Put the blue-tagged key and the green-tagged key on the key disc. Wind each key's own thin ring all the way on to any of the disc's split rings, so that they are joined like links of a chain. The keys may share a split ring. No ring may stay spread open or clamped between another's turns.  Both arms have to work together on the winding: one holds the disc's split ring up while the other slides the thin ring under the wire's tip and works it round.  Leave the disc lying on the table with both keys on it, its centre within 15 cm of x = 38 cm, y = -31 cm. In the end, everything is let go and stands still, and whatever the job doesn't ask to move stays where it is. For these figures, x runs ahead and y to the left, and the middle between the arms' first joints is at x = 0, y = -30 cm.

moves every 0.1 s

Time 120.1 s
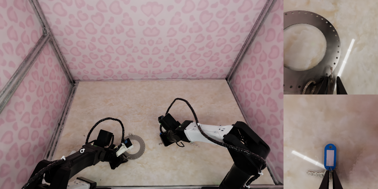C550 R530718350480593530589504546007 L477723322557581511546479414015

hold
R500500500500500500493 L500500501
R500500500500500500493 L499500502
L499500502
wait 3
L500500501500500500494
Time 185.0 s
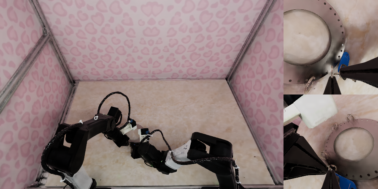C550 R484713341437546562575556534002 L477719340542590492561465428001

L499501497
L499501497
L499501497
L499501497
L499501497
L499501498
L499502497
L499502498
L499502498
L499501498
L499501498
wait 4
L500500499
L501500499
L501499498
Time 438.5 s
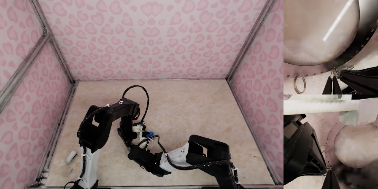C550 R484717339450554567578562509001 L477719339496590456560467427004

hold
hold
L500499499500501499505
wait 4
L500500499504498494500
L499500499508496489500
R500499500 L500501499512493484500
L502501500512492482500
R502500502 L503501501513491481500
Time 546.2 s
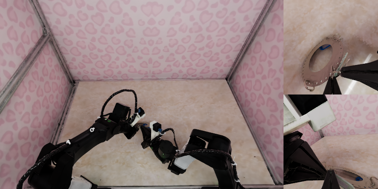C550 R498691353441498580577528557001 L491698354547581536563498422002

R500492499502500503499 L495507497498499504500
R501491500502501503499 L496505499498499503500
R502490501502502504499 L497504500
R502489502502502504499 L498503500
R503488502502502504499 L499502501
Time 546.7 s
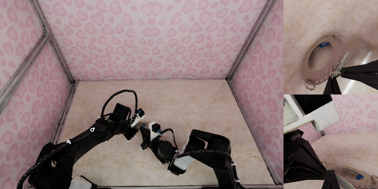C550 R497692352440500580576528558001 L490699353545582535563499423002

R503488503503502505499
R503487503503502505499
R503487503503502505499
R503487502503502505499
R503487502503502505499
R503487502503502505499
R502487502503501506499
R502487502502501506499
R502487502502501506499
R502487501502501506499
R502487501502501506499
R502487502502501506499
R502487501502501506499
R502487501502501505499
R502487501503501505499
R501487501503501505499
R501487501503501505499
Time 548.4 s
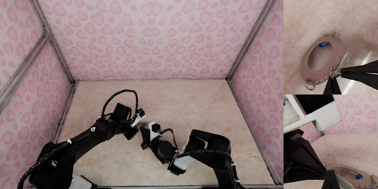C550 R497692352440500580577527558001 L490699353544583535563499423002

R501487501503501505499
R501487500502500505499
R501488500502500505499
R501488500502500505499
R501488500502500505499
R501488500502500505499
R501488500502500505499
R501488500502500505499 L499502499
R501488500503500505499 L499503499
R501488500503500505499 L499504499
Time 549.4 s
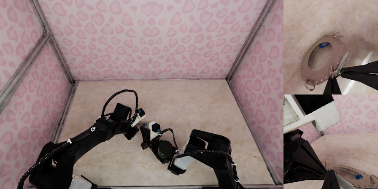C550 R497692352441500580577527557001 L490699353544582535563499422002

R501488500503500505499 L499505499
R501488500503500505499 L499506499
R501488500503500505499 L499507499
R501488500503500505499 L499507499
R500488500503500505499 L499507499
R500488500503499505499 L499507498
R500488500503499505499 L499507498
R500488499503499505499 L499507498
R499488498503499505499 L499506498
R499487498503499506499 L499505498
R500486499503499506499 L499505498
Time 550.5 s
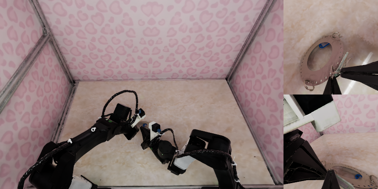C550 R498692353441501581578527557001 L491700353545582536563499422002

R500487499503500506499 L499505498
R501488500501499505499 L498504498
R501488500499498504499 L498503498
R501490500496497503499 L498502498500500500500
R500491498495496502499 L498501497
R500494497493495501499 L497502496
R499499496492495499499 L495504493498500501500
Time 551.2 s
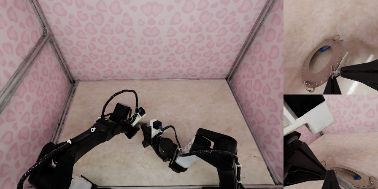C550 R499690354440503580577529556001 L492698355547579538563500422002

R498503495491495497499 L494506493
R497505495490495497499 L494507492497499501500
R497507495486493496499 L494508492498499500500
R497508496482491496499 L493508493499499499500
R498508497479490496499 L493507494500499498500
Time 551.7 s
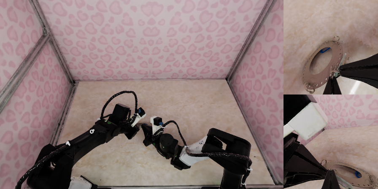C550 R499689354436513576575535557001 L492697354550577540562500421002

R496509497477489497499 L493507495500499497500
R495510496476488496499 L492508496500498497500
R494511496476488496499 L492508496500498497500
R495511496476488496499 L492507496500498497500
R495511495476488496499 L493507495500499497500
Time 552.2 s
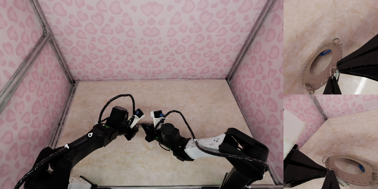C550 R499688356428529564568548555001 L492697355554572544562501422002

R496512494476487496499 L493506495500499496500
R497512493475486495499 L495506494500499496500
R499512492476487499499 L496505494501499494500
R500511492477489503499 L497504494502500493500
R501511491478490506499 L498504494503501491500
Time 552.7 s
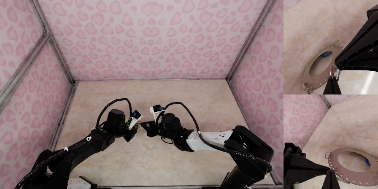C550 R499689357420538547559562552001 L492698355559565548563501422002

R501510493478491507499 L498503496503500491500
R500511494478492508499 L498503497504500491500
R499512495478492509499 L496503497503499491500
R498513496478491510499 L495504497503498492500
R497513496478490510499 L495504497503498492500
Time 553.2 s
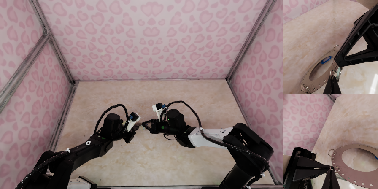C550 R500689357412533534546578543001 L493697355567552553562501421002

R498513496483492507499 L495504498501498494500
R498512496487495503499 L496504498499499496500
R498513496490496500499 L496505498497499499500
R498516495490496498499 L496507496496500500500
R498518494490496497499 L496509495495500501500
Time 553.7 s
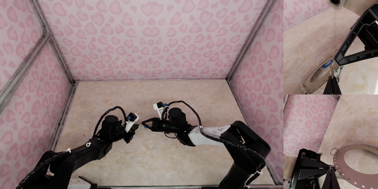C550 R500687358409528530539583539001 L493696356569547556562502422002

R498518493491496496499 L496510495495500501500
R498518493491497496499 L496510495495500501500
R499517493493497496499 L497509495495500501500
R501515494494498496499 L498507495496500501500
R502512496495499496499 L499505497
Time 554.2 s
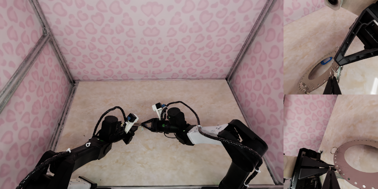C550 R499690357408530526538585536001 L492698354568550554562499422002

R502509497497500496499 L499502499
R502507499498500497499
R502506500
R502504501 L500498502
R501503500 L500497502
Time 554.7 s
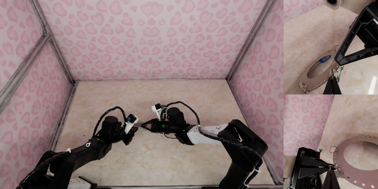C550 R499691356408532524539586534001 L492699354568551553562498422002

R501503500 L500497502
R502503501 L500497502
R502503501 L500497502
R501502501 L500497502
R501502500 L500497502
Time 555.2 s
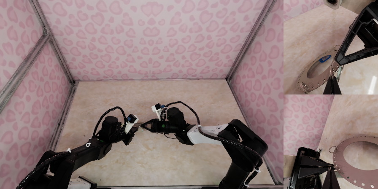C550 R499691356409532524539585534001 L492699354568551553562498422002

R501502501 L500497502
R501502501 L500496502
R501502501 L500496502
L500497502
L501497502
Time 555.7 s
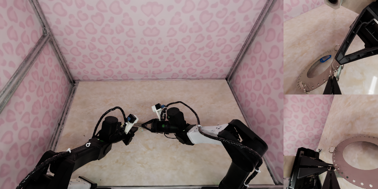C550 R500691356409533525540585534001 L491699354567551553563498422002

L501497501
L501497501
L501497501
R501501501496500502499 L501496503502500497500
R502502502492500505499 L502495504504500494500
R502502504489499507499 L503494505505500492500
R502502504487499508499 L504494506505501491500
R502502504486499509499 L504492506505501490500
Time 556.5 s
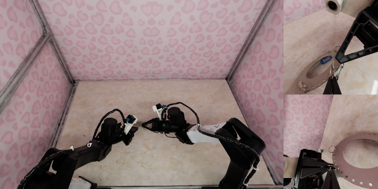C550 R500692358407530523536589528001 L492700355569546555564497423002

R502500505485499509499 L504489507505501489500
R502498505484499509499 L504487508507501487500
R502496506482499509499 L505485508508501486500
R503495505481499508499 L506484508509501484500
R503494505481499508499 L506482508509501484500
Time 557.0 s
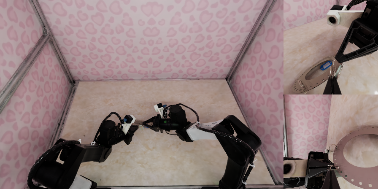C550 R501692360405526519528595511001 L493699357574534558564492423002

R503494504481500508499 L507481508510501483500
R502494504481500508499 L506480508510500484500
R501496502486499507499 L505482506508501488500
R500496500491498505499 L503483504507501491500
R500497499494498504499 L503485502506502494500
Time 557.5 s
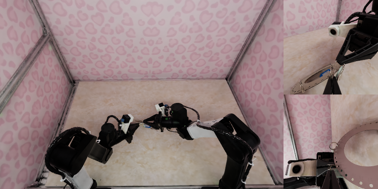C550 R502690362404522517522598496001 L494697359576520561564488424002

R500500498495498502499 L503488500505502496500
R500502499496499501499 L503490500504502498500
R500503498496499501499 L503491500503502498500
R501503499497499500499 L503492500503502498500
R500504499 L503492500503502499500
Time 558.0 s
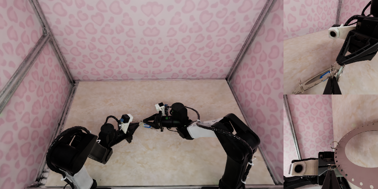C550 R502689362403520516519598494001 L494696360577518562564488424002

R500504499 L502493500502502499500
R500505499 L502494500
R501505499 L502495500
R501505499 L503495500
R500505499 L502495500
R501505499 L502495501
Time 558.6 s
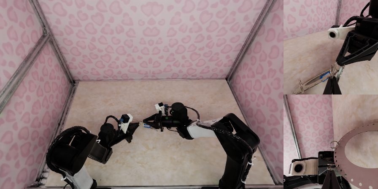C550 R502689362403520515519598494001 L494696360577517561563488424002

R501504499 L502495501
R501503499 L502496500
R501503499 L501497500
R500503500 L501497500
R500502500
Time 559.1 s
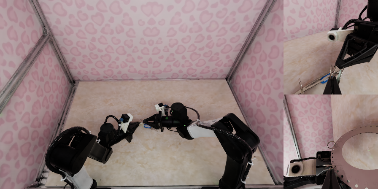C550 R502690362403521515520598493001 L494695360578516561563489423002

hold
hold
hold
R501501501494501499499 L501500501500500499500
R502501503488501498499 L502500502500500498500
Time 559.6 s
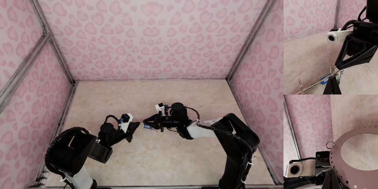C550 R502690362403521515520598492001 L495695360578516561563489423002

R502500504483502497499 L502499504500500497500
R503499505480502496499 L503498505501500496500
R503498504478503496499 L503497505501500495500
R504497503477503496499 L503495504502500495500
R504496503477504496499 L503494504502500494500
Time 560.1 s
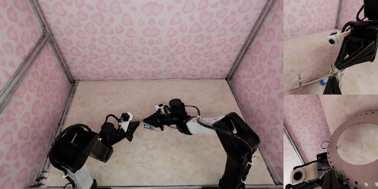C550 R502691364405529512524592470001 L495696361577516561563485424002

R504495502478505496499 L504493505503500494500
R505494502478505496499 L504492505503500494500
R505494501478505496499 L503492505504500494500
R505494501477506495499 L503491505504500494500
R505494501477506495499 L503491505504500494500
